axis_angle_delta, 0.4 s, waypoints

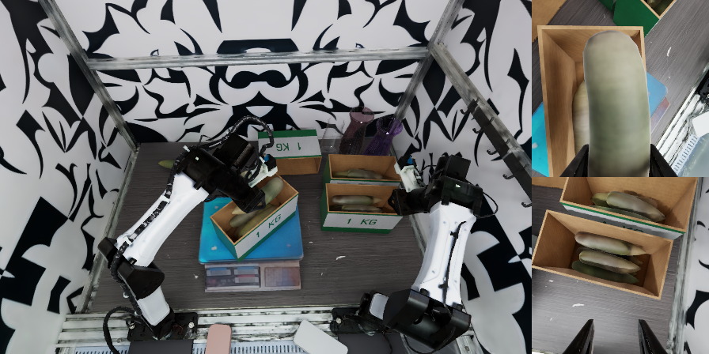R 267 -385 271, 48 8 -87, 17 -99 0, 36. L 269 13 293, 15 -44 -89, -80 -58 15, 45. Camera -117 -9 959, 57 -1 -82, -3 -100 -1

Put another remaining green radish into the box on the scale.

right position: 0.0 0.0 0.0; gripper: 3.6
left position: 1.0 -1.1 -3.7; rotation: -0.68 -0.74 0.00 4.0; gripper: 0.0
